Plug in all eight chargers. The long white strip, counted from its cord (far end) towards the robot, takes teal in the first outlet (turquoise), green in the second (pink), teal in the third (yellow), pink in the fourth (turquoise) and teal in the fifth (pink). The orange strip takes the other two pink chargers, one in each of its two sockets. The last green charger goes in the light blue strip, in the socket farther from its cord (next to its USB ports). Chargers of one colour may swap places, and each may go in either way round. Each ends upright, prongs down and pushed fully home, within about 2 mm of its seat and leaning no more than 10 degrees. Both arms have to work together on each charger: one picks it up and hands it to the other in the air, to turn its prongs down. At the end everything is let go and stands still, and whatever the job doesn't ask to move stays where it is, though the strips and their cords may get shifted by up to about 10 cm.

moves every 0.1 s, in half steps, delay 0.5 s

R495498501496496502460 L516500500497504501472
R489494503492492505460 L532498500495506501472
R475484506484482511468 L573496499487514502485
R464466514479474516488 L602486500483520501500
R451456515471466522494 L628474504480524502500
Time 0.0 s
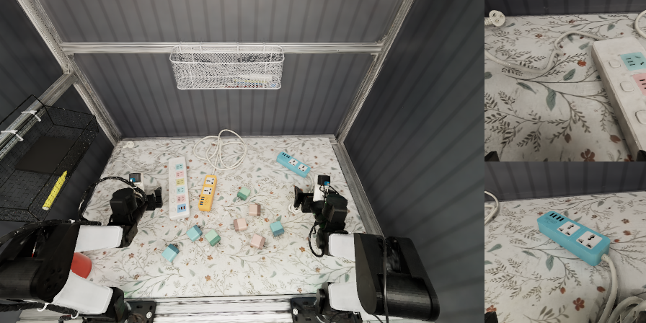C551 R560674362489532594599510509095 L405681364490543590599506508095

R446466510461460526500 L637470504476524505500
R438482498450456529500 L640482499471524506500
R433490491447454531500 L640492492465522507500
R432496485442454531500 L635502487463522508500
R434500482441452533500 L635514484461522512500
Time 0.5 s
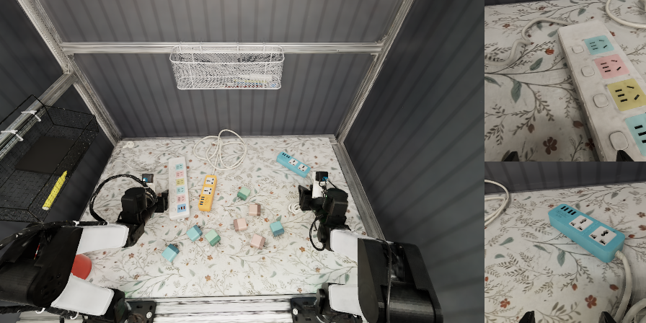C551 R557672363480538590598515516045 L418682363500550586600508496068

R433494479442452531500 L634516482461524512500
R432486478444452532500 L636512483461524512500
R431480475446450533500 L636510483461526512500
R432478474446450533500 L638508482462528510500
R427476471445450535500 L624522478462526510500
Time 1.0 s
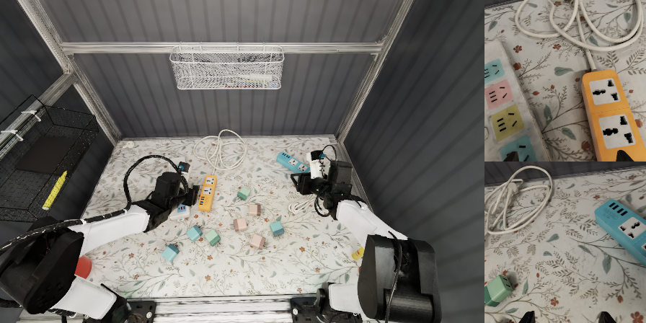C551 R547663368454552571588535532045 L451676365518562577596507472068

R427472466445450535500 L610534475463524511500
R431468464447454534500 L574544474469516509500
R437466461450458533500 L546544476476512509500
R450470459457466530500 L517532480483506506500
R460472458464474525500 L506514490489502503500
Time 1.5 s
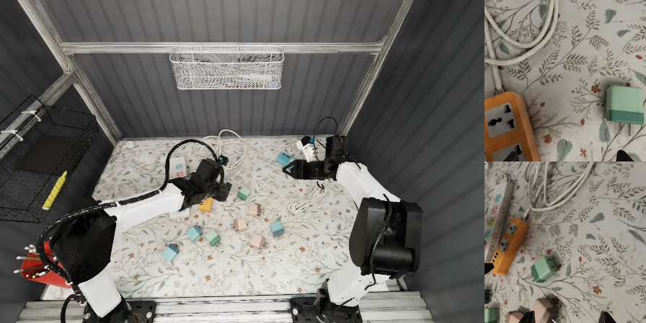C551 R539660372430560539572558539045 L482675365528576559588504453068

R472478460472484520500 L505502496
R481480465479490516500 L507496500
R485482475487494513500 L507496500
R487484483491496511500 L506498501
R488488488492498509500 L504500500
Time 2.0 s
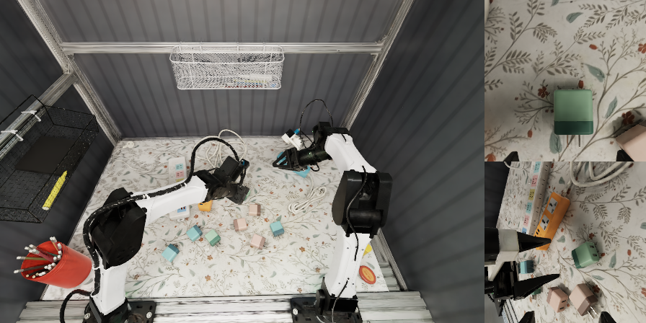C551 R529656374417555507553575538045 L495682362529584545583501444068

R489488491492498509500 L503504499
R491490492495498509500 L501504498
R493494496496498507500
R498498496
hold
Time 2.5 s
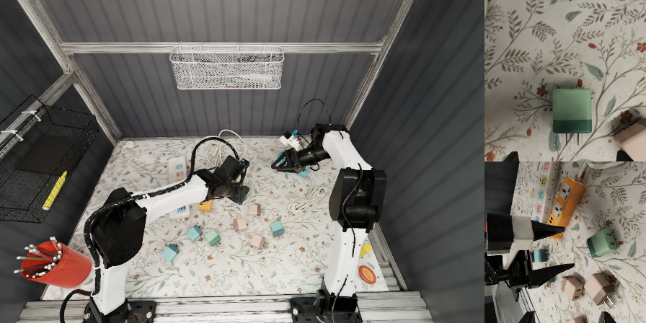C551 R527655370415553499549580535045 L495681362529585544583500444068

hold
hold
hold
L509516508503500499488
L519534516503498499488
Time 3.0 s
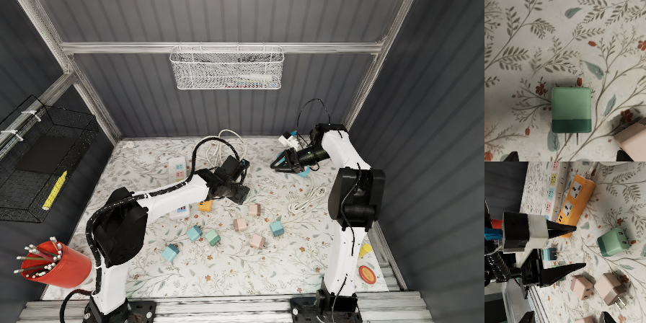C551 R526654369413549496545583533045 L495682362529585543583500444068

L523548520503498499493
L522550522
L516538521
L514522520505498496500
L512512519508498495500
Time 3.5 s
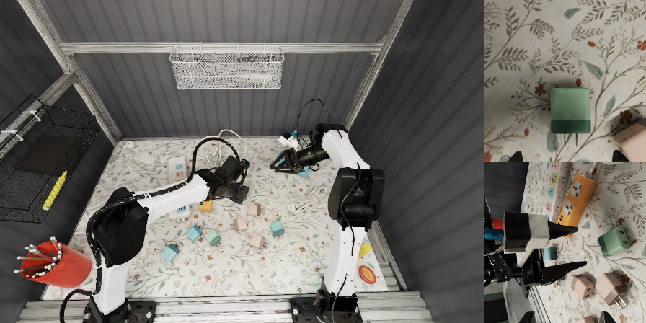C551 R526654369413548496545583533045 L496683362529586543583500444059

L509510517506498497500
L505512515505498496500
L503512511
L503512511
L501514510
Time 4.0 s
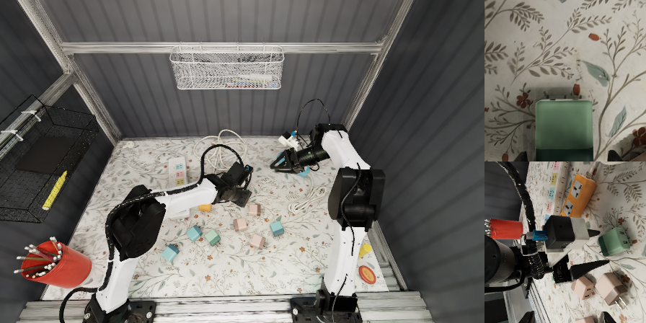C551 R526654369413548496545583533045 L498693364528587541583500444056

L499518509
L499516506
L497510505
L497508505
L495508504
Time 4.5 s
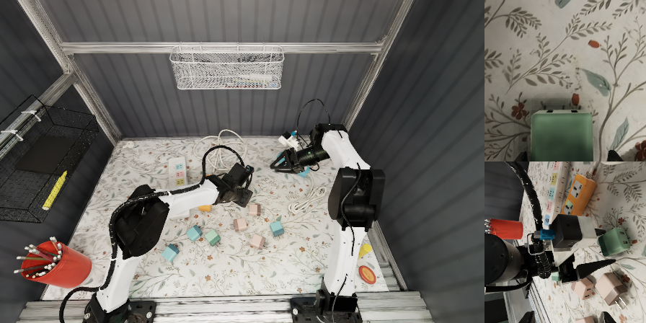C551 R526654369413548496545583533045 L500695365529586543583500444056

L495508504
L496508502
L495508501
L494508499
L494510499
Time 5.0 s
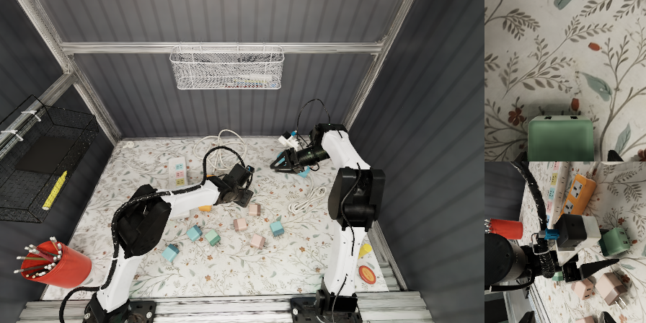C551 R526654369413548496545583533045 L500696366530585543583499444056

L495508497
L497504498
L497502498
hold
hold
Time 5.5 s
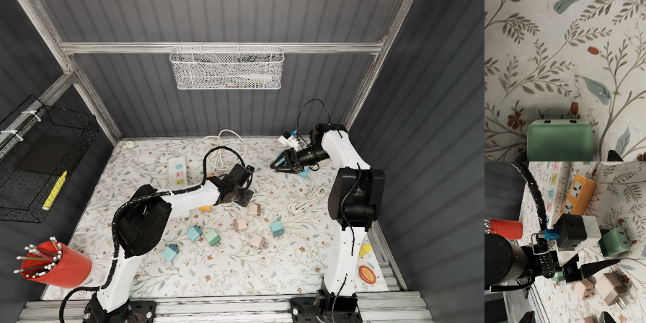C551 R526654369413548496545583533045 L501696366530585544583499444056

hold
hold
hold
R500500500500500500517 L499498502502500501470
R500500500500500500517 L499498502502500501470
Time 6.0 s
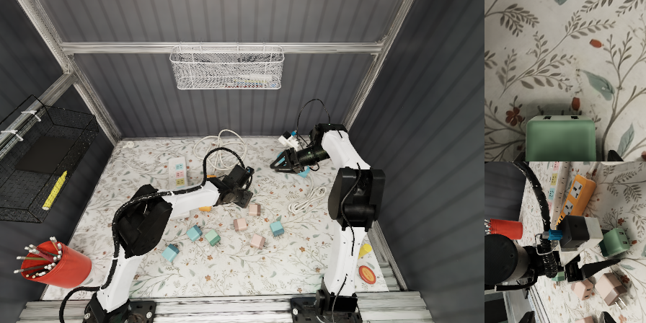C551 R526654369413548496545583533045 L500697365530585543583499444056

R500498500500500500509 L499498502502500501484
L501498503500500500487
L502498501500500500487
L502498501500500500487
L503484499
L502472501
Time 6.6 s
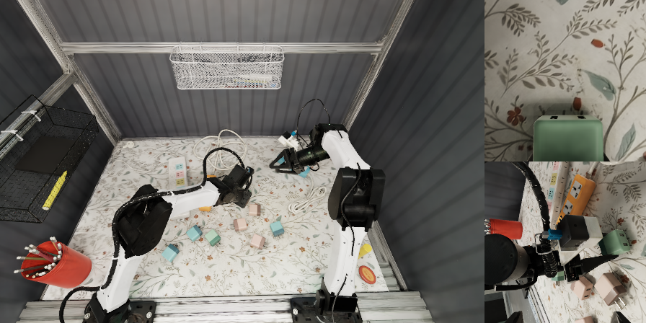C551 R526654369413549496545583533061 L500697366529585543583500445039

L502444501506502494490
L503414502512506488490
R493502500 L510386503521512476490
R486502501499500502500 L516360505532516465490
R476504502495500504500 L525348508541522454490
R465506500494502506500 L530348516547524449490
R460508502492502509500 L530360520547524449490
